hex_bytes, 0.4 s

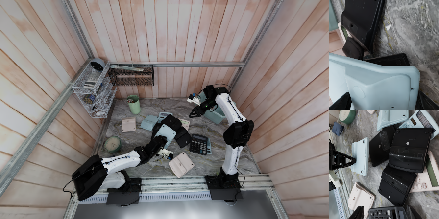R 185 662 494, -68 73 -9, 43 49 76, 50. L -12 802 355, 40 65 64, -46 75 -48, 78. Camera 893, 0 78 63, 100 0 0

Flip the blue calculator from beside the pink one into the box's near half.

72258EA2B9987179046BD8A27D07E4AAA8AAB4B5D2
